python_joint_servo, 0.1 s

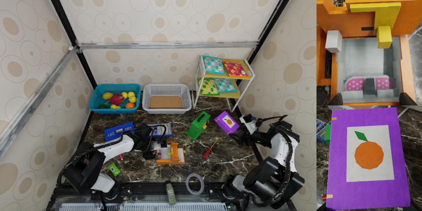R joints -43 72 57 -64 -54 -74, 256 -360 198, 63 51 -58, 60 -80 -4, 80. L joints -35 83 40 -25 29 51, 193 66 60, -1 -59 -81, -100 3 0, 65. Camera -122 65 875, 64 0 -77, 0 -100 0
right.servo_j([-0.753, 1.253, 0.993, -1.118, -0.934, -1.297])
right.gripper.move(0.080)
left.servo_j([-0.619, 1.440, 0.699, -0.435, 0.503, 0.888])
left.gripper.move(0.065)

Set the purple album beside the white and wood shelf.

right.servo_j([-0.726, 1.301, 0.990, -0.895, -0.940, -1.057])
right.gripper.move(0.039)
left.servo_j([-0.620, 1.445, 0.699, -0.458, 0.490, 0.896])
left.gripper.move(0.066)
